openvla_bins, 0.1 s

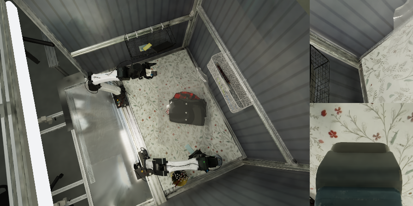R 284 374 1145, 4 7 100, -77 64 -1, 32. L 2 -251 1158, 83 -34 45, 10 88 47, 63. Camera 1375, 0 -29 -96

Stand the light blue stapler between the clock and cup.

130 133 130 127 127 130 0 127 125 128 129 127 125 172
